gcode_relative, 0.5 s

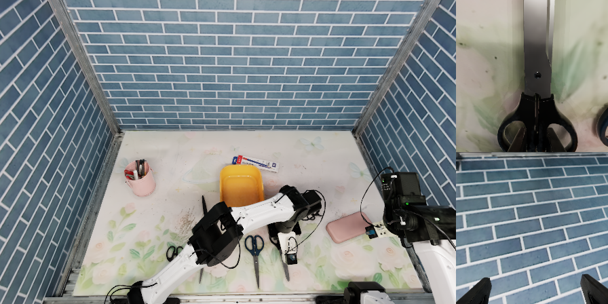R 158 -436 286, 27 -77 -58, 96 20 19, 81. L 221 -119 21, 1 1 -100, -9 100 0, 16. Camera -118 78 887, 64 -2 -77, -1 -100 2

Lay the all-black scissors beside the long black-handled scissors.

T1 G91 G1 X0.0 Y0.0 Z0.0 A0.0 B0.0 C0.0 S80.4
T2 G91 G1 X-0.1 Y0.3 Z0.0 A-0.2 B0.0 C0.2 S31.4
